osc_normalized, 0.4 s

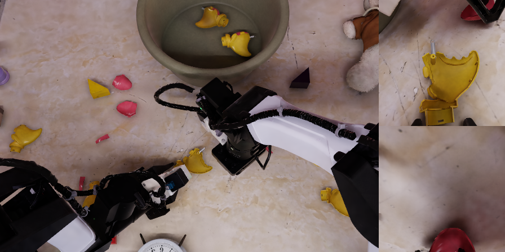R 262 -67 24, -1 0 -100, 66 -75 0, 31. L 232 72 20, 64 -59 -50, -77 -53 -36, 36. Camera -7 -1 850, 39 4 -92, 2 -100 -4

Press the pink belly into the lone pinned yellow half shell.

[-0.001, 0.002, -0.007, 0.000, 0.000, 0.000, 0.35, -0.003, -0.001, 0.003, -0.003, 0.000, 0.003, 0.26]
